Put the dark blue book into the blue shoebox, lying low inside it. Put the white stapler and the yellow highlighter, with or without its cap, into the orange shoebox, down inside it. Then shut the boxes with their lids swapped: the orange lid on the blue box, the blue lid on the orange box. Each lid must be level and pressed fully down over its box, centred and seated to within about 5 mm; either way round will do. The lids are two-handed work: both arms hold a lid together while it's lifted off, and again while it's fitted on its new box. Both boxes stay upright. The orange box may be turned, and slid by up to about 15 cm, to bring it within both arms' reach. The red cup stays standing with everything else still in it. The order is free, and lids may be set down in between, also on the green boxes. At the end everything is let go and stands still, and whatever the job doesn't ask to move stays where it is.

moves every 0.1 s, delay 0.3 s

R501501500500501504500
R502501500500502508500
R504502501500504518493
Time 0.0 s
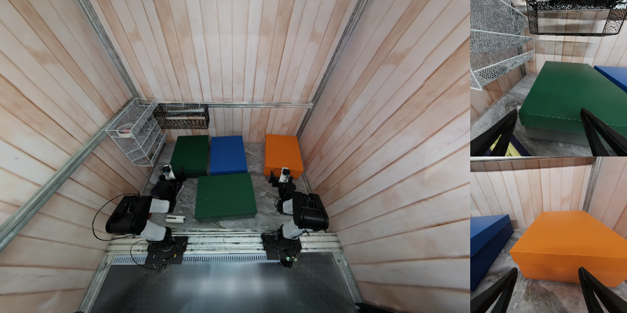C551 R572686372504511599600505495091 L405681375483507598598496517091

R506504501500506526493
R508505502500508534493
R511505502500510538500
R512504502501511540494
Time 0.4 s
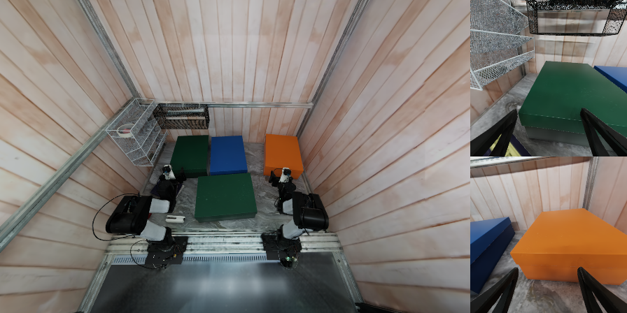C551 R573687372505511599598517494085 L405681375483507598598496517091

R513504503501512541500
R514505503500512542494
R515505503500512542500
R515505503500512542495
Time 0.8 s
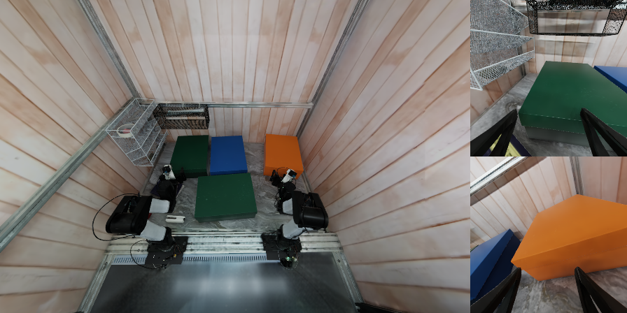C551 R574688372508513599587547487079 L405681375483507598598496517091

R514505503500512542500
R513504503500512542495
R514503502501512542500
R513501502501512540500
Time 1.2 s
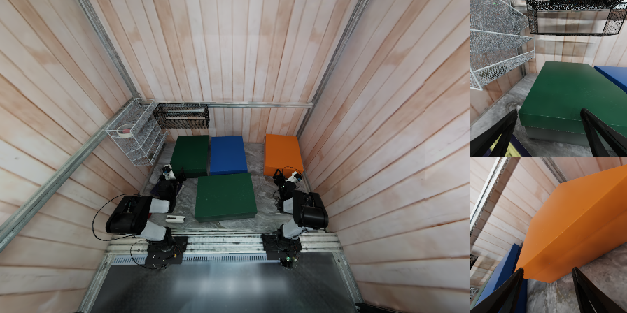C551 R577691372512518598556580478072 L405681375483507598598496517091

R512499502501512539500
R509497503502509532500
R507497502502507525500
R505498501501505516500
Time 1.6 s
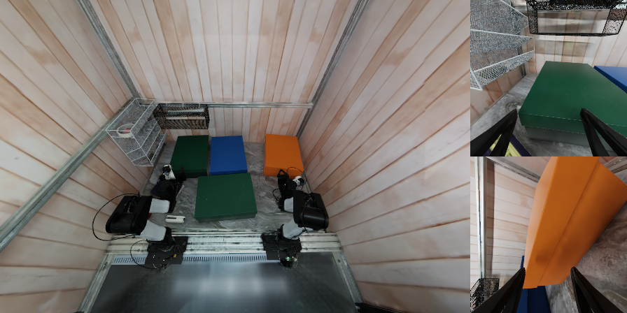C551 R580693372515524596518595473069 L405681375483507598598496517091

R503497501501503509500
R502494502502501504500
R502492503502501502500
R502491503
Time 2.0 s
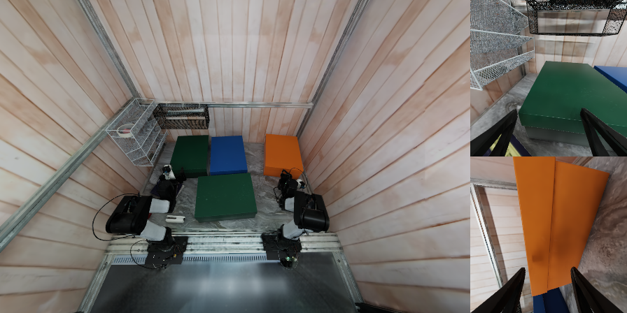C551 R582694372516527595498596473069 L405681375483507598598496517091

R503491503
R502492502
R502496501
hold
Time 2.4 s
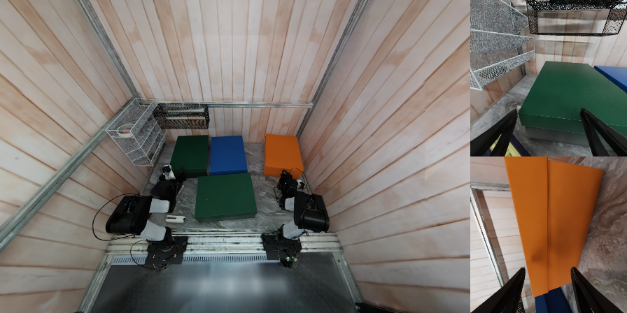C551 R582694372516528595495596473069 L405681375483507598598496517091

hold
R500500503
R500499505
R501500510
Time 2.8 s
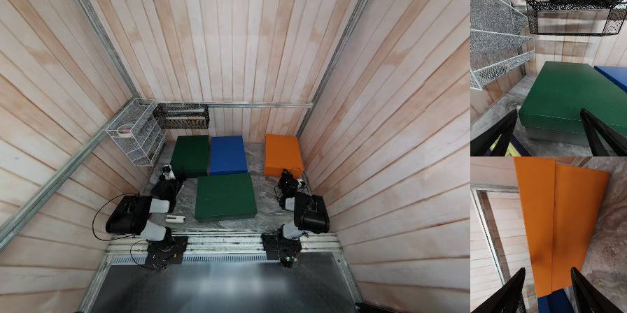C551 R583693373517526595495596474069 L405681375483507598598496517091

R501503511
R501506511
R500509509
R500509508
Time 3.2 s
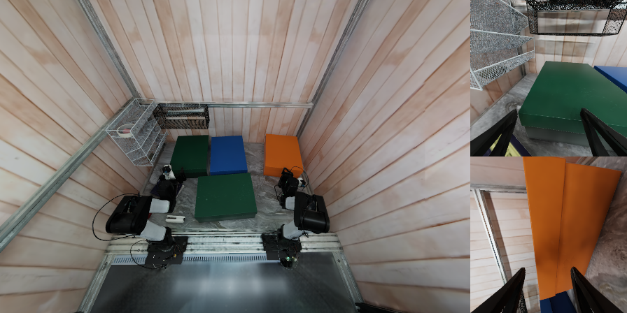C551 R583690375517524596496597476069 L405681375483507598598496517091

R499509509
R499509507
R499509506
R499509505
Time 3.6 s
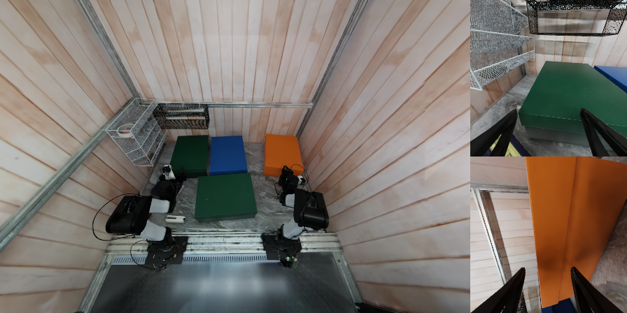C551 R584690378517524596496597476069 L405681375483507598598496517091

R498510503
R498510502
R498510500498499500493
R498510500498499500493
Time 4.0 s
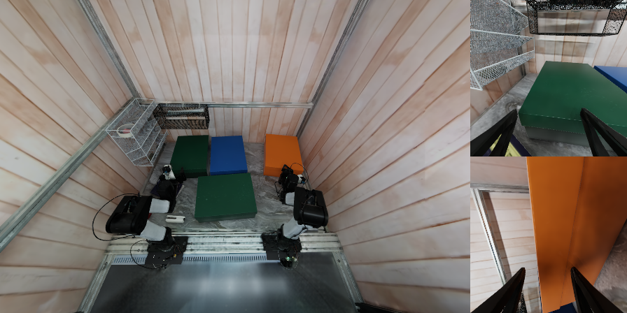C551 R584690380517524596496597477069 L405681375483507598598496517091

R497509500498499500486
R497508500498499500486
R498506500499500500486
R499503500500500500486
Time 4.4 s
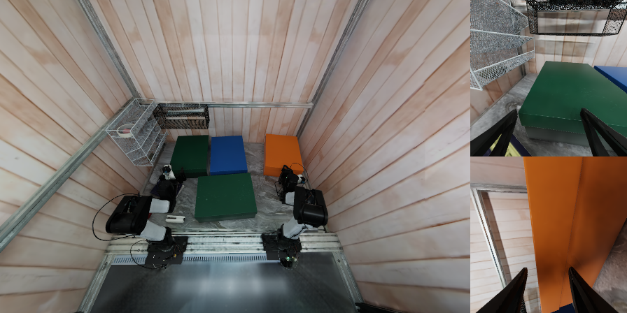C551 R584691380517525595495597476060 L405681375483507598598496517091

R499501500500500500486
R499504499499500500486
R499504499499500500493
R499504499498500500486
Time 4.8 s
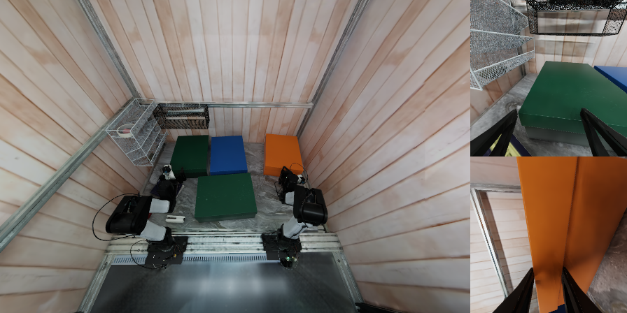C551 R584692380517525595495597476041 L405681375483507598598496517091

R498505499498499500487
R499505499498500500493
R499505499498500500493
R499505499498500500493
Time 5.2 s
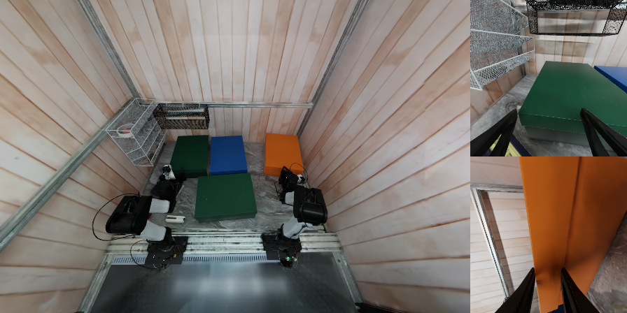C551 R584691380517524596496597476038 L405681375483507598598496517091

R499505499
R499504499
R499504499
R499504499
R499504499
R499504499
R499504499
R499504499
R500504493498496501490
R501504488498493501490
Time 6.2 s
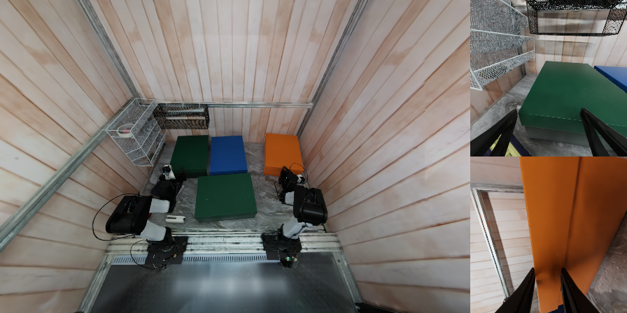C551 R584691381517524596496597476038 L405681375483507598598496517091

R504504475498487500490
R503504464498481500490
R504504456498477500490
R503504454498474500490
R500504454499472500490
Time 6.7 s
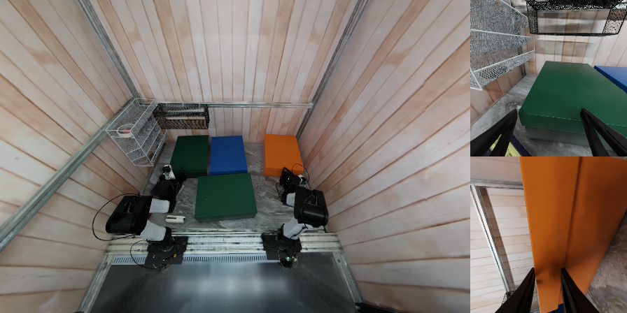C551 R585691376508524597498597476038 L405681375483507598598496517091

R495504457499472501490
R489503466499475501490
R485503470499476501490
R485503473500478501490
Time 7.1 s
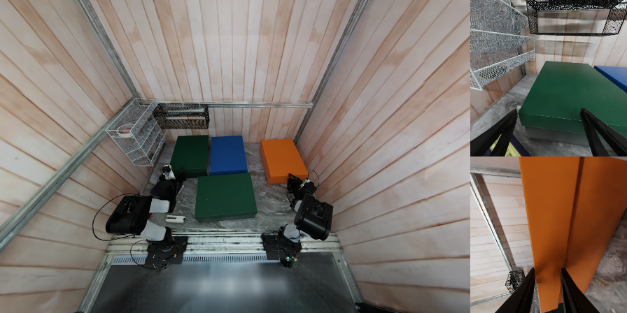C551 R591691365493525597502597475038 L405681375483507598598496517091

R485503474500480501490
R485502476501482501490
R486502478500485501490
R487502482501488501490
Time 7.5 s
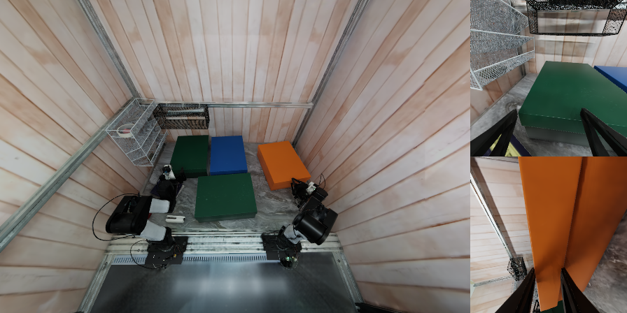C551 R592691357476525594506597475038 L405681375483507598598496517091

R488502483501490500490
R491502483501491500490
R493502483501492500490
R493502484501492500490
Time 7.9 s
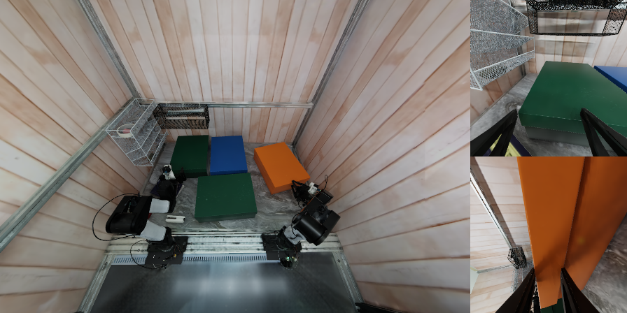C551 R591691353467525591508597476038 L405681375483507598598496517091

R494502487501494500490
R495502491501496500490
R496502493
R497502494
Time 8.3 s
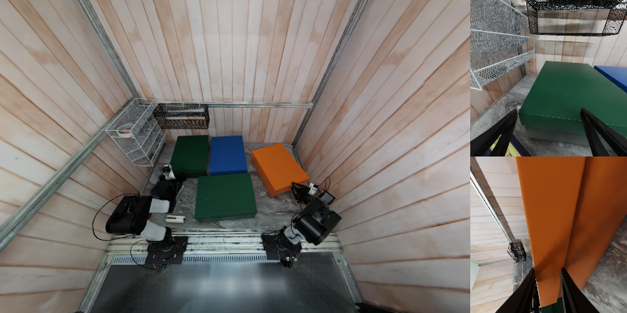C551 R590691350460526588509597476038 L405681375483507598598496517091

R499502495
R499502495
R500502496
R500502496
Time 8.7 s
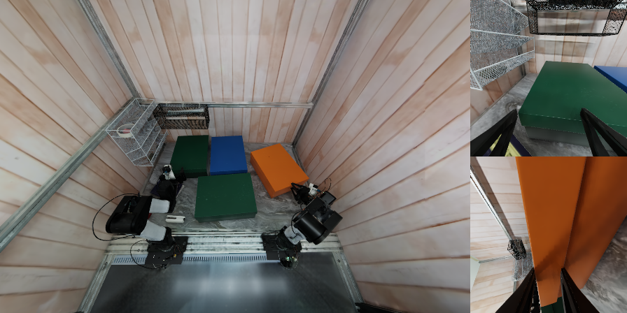C551 R589691349459525587510597477038 L405681375483507598598496517091

R500502496501502499490 L503496499499502499495
R500502496501504500490 L507493498498505497495
R501502497500507500490 L515483497497510494493
R502502497500509500490 L522476496496515490495
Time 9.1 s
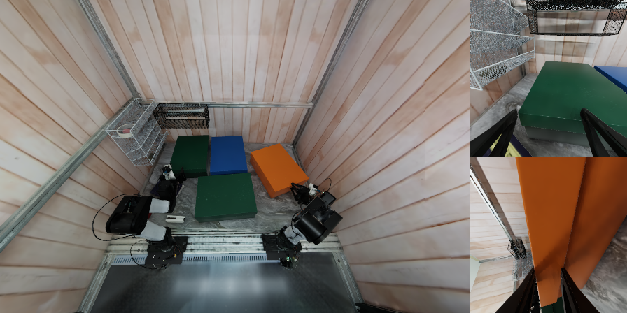C551 R589691349458525587510597477038 L405681375483508598598497517089

R504502498499509499490 L527473496493519487492
R504502500499509500490 L530474497491522486495
R505501500499507500514 L535482496487522485500
R505501500499506500511 L541490495485522485500
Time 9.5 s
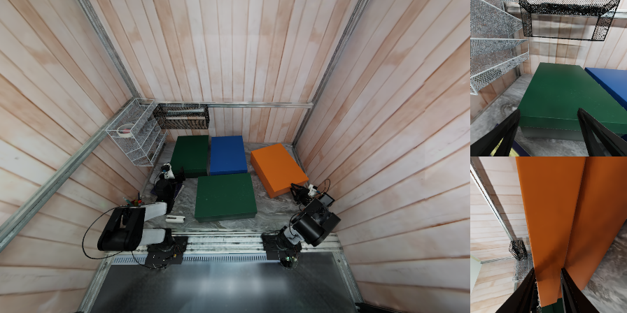C551 R588691349462523590508597478038 L410672373495508600599491506080

R505501499498504500526 L547498495485517486500
R505497500500503498517 L551502496486513487500
R504496501501502497510 L549502497489509489500
R504493499503501497500 L542499499491505490500
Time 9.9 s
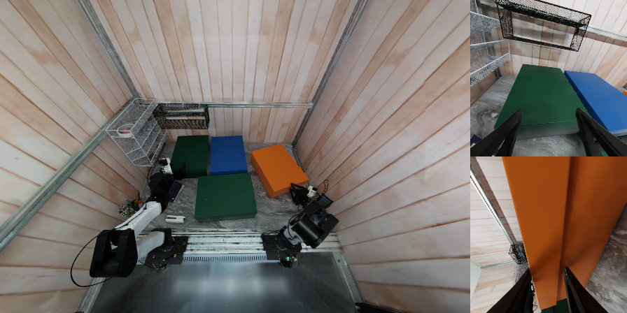C551 R588693348465525590506597476052 L417664372512514598598480491078

R503492498503500497500 L538496501493501491500
R503493496503499497500 L540495503493499491500
R502494497503499497500 L526495504495498493500
R503488496502498495508 L525494504496497493500
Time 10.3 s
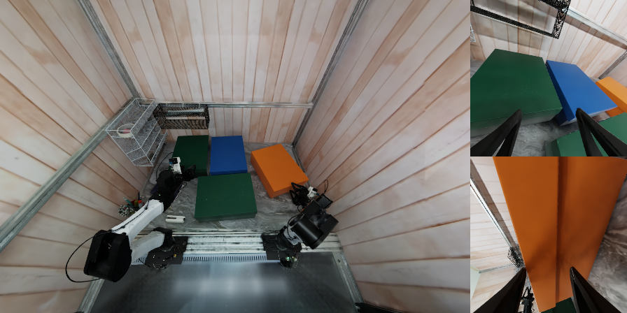C551 R589694348467527591505596474066 L435666370528524593593469480078

R502481496502496493508 L527493505496497493500
R503475496501495491500 L539492504495498492500
R503479497501496492500 L529491504497498493500
R500478496499495491506 L526492504497497493500
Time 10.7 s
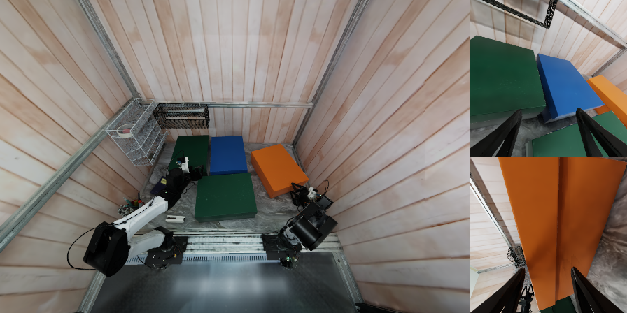C551 R589692347468528590507596473073 L447667370531529590591462481078

R499475496498494489506 L529493504496497493500
R501466497498493486500 L539493505495499492500
R500472498499494488500 L530492504497499493500
R497479499498493489500 L528493504496498493500
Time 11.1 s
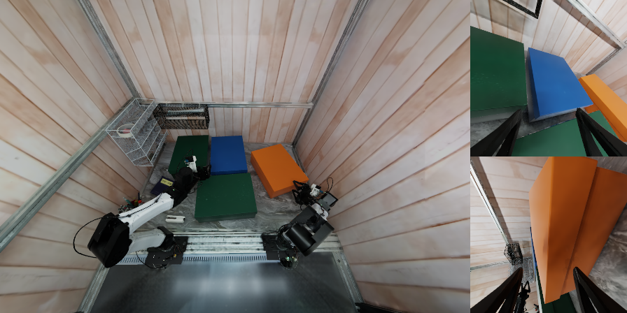C551 R590685347467532589517595472079 L459667370534532588588457482078

R496484502497493490500 L531493504496498493500
R498479506497491487500 L542492503495500492500
R499482506499493489500 L531493503496499493500
R501490511500492490500 L529495503496498493500
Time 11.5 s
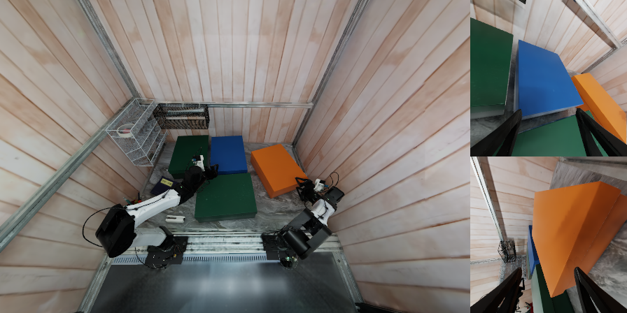C551 R591678347467537587529592472079 L469666370537534586586452482078

R501498516500491490500 L532495503495498493500
R503497523501489488500 L542495503494500492500
R504494519502492489500 L532495502496500494500
R506494520503492488506 L530496502496499494500
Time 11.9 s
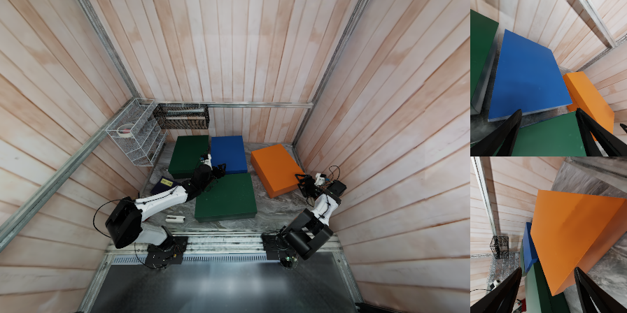C551 R591673350466542584541587473079 L480666370541536584582446483078

R506494523504491488506 L533497502495499493500
R508494529504489486500 L543495503494500492500
R506495522504491489500 L533496502495500494500
R506494522504491488500 L531497502495499494500
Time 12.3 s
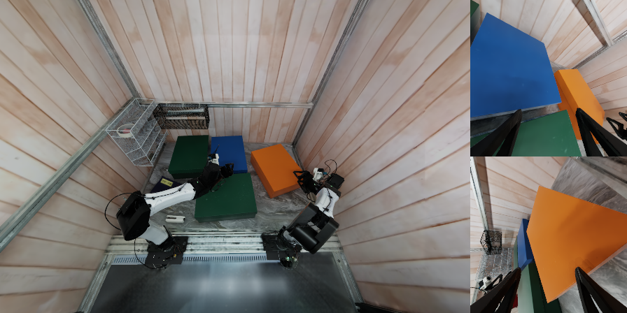C551 R592674355463546580550583475083 L491666369545537581579441484078

R506495523504490487500 L533498502495499494500
R507494529505488486500 L543498502494500493500
R505496521504491489500 L533499500495500495500
R505497520503491489500 L532500500494500495500
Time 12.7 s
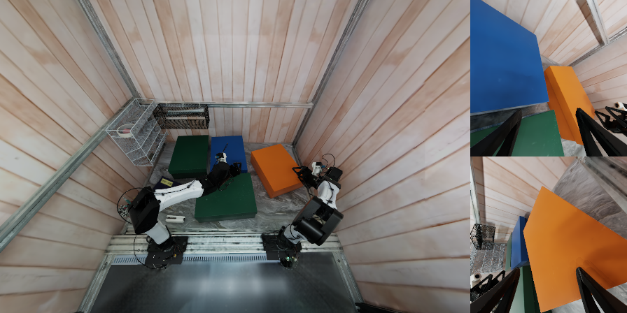C551 R594673363461550577562576482084 L504665370549539578575435486078

R504497521503490488500 L534499501494500494500
R506496528503488487500 L544498502494501493500
R504498521503490490500 L534501500495501495500
R504499521502490489505 L533505500494501496500
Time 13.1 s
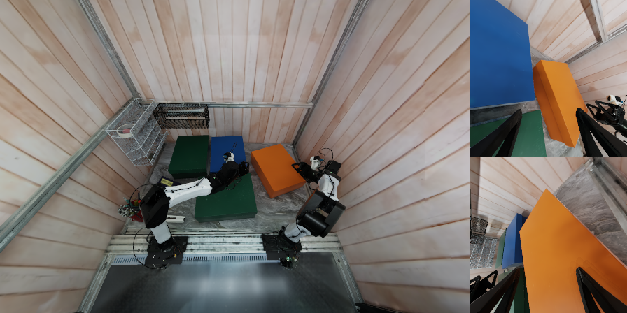C551 R595673369461552575570570488084 L514665369552540576571431488078

R504499524502489488505 L535507503494500496500
R504498527503488487500 L539505504495501495500
R505500531503486486500 L541512505496501497500
R505502529502486486500 L537517507496501499500
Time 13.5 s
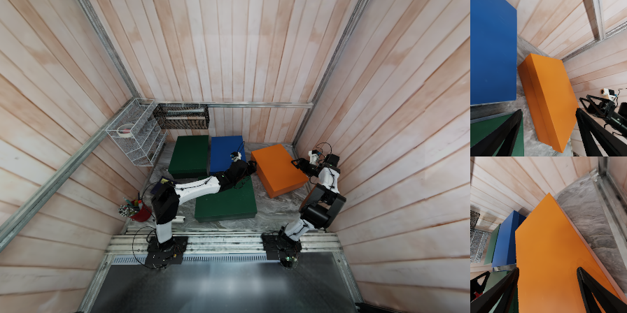C551 R597672378460556572580560497089 L527665371555540573567426491078

R505502526502488487500 L531515508
R502506521501490490500 L525515508
R500508516500492493500 L521512506
R500508515500494495500 L520509505
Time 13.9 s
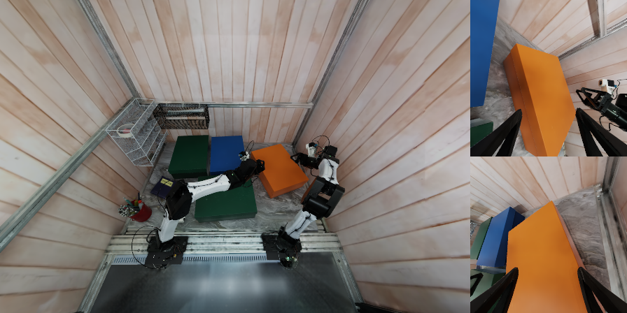C551 R600672388460560569587548508089 L539668373557540572564424492078

R500508514500495496500 L518509504
R500506512500495497500 L515509502
R501504510501496498500 L512508502
R500504509501497499500 L510507501
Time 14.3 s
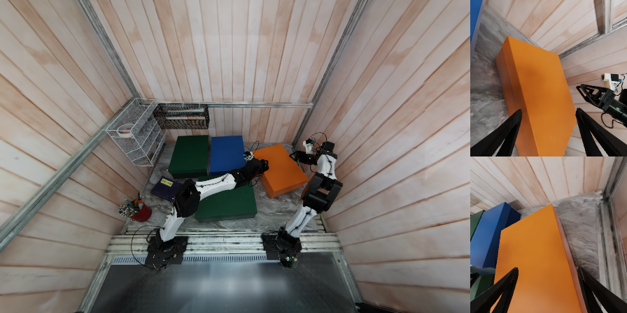C551 R600674392461563567590543512089 L544671375557541571564424492078

R499506508 L510507502
R499507510 L511508502
R500508512 L512509502
R501505511 L510508500
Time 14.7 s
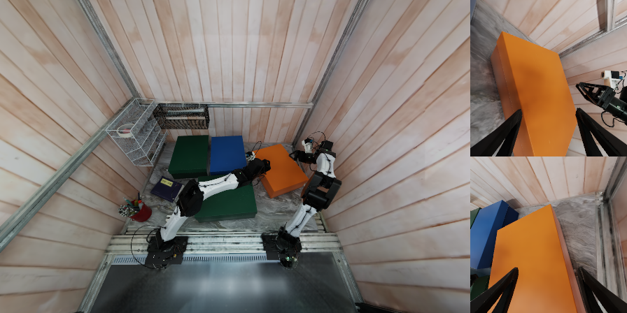C551 R600675394461564566590541513089 L547672376557541571565424492078

R501501510502498500500 L507507499
R501498508503498500500 L505505498
R501497507503498500500 L504503499
R500499506502498500500 L504503499
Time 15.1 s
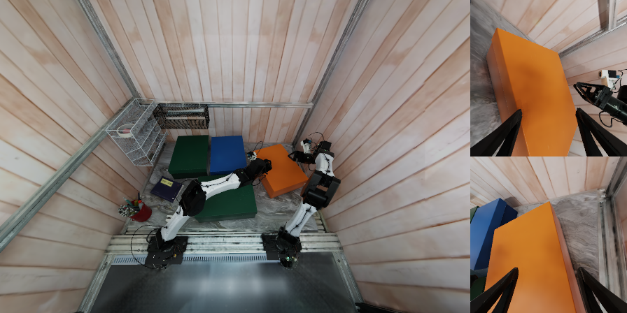C551 R600677395461565565590541513089 L549673377557541571565424492078

R500499506502498500500 L504503499
R500499506 L503503499
R499500504 L502504500
R498500502 L500503501
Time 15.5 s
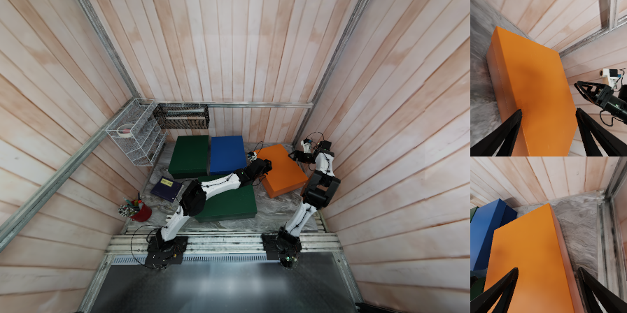C551 R601677396461565566590541514089 L549673377557541571564424492078

R497499500
R498498500
R498498500
R499498500
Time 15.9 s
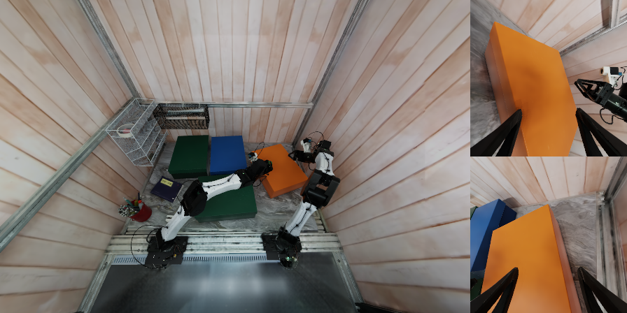C551 R601677397461565566590540515089 L550675376557542571565424493078

hold
hold
hold
R496503499 L498501500
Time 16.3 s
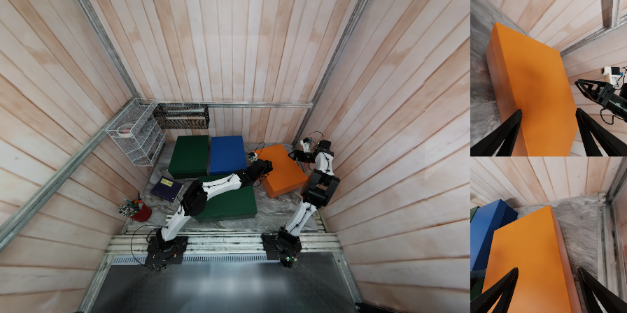C551 R600677397460564566590540516089 L550675377557542571565424493078

R493506499 L497503499499500500500
R489513498 L496509498
R487517496 L495513498498500501500
R489514496 L494515497
R494507497 L496511499
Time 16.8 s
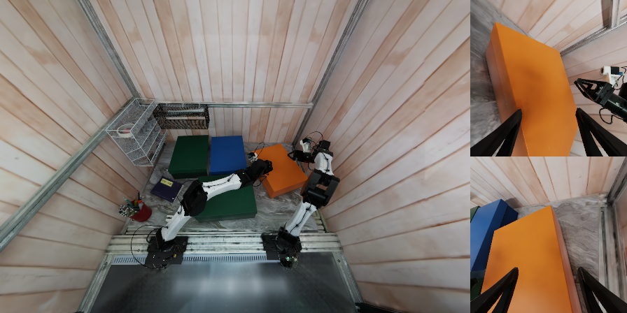C551 R599679398459564565590541517089 L550675377556542571565424493078

R498500498503502498500 L498509499
R500497498503502498500 L499506500
R499496498503502498500 L500506501500500499500
R499496497502502498500 L500508500
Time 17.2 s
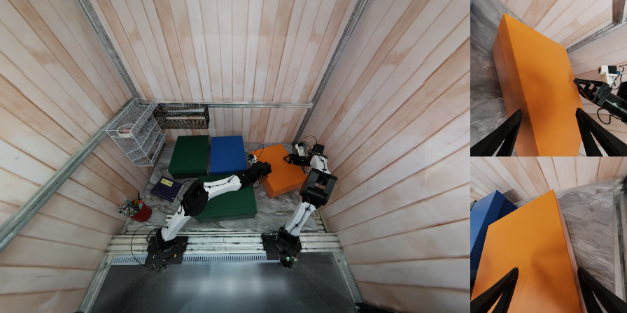C551 R595687397457564563589543517089 L549680376555545570567426495078

R499497497502502498500 L500510500
R499497497501502498500 L500512500
R499497496 L499512500
R499496495 L499513500
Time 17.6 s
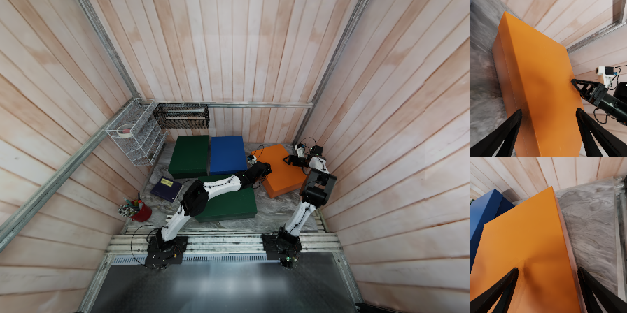C551 R595689397458564565589542518089 L549681376555545570566425495078

R499496495 L499512500
R498496495 L499510500
R498496495 L499510500
R499496495 L499509500
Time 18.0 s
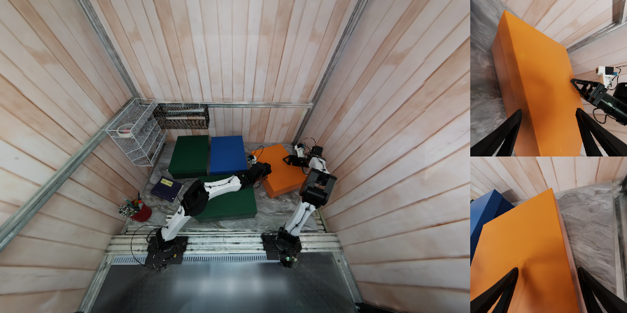C551 R595689398458563565589541518089 L549681376556544570566425495078

R499496495 L499509500
R500497496 L499506500
R501499497 L499503500
R502500498
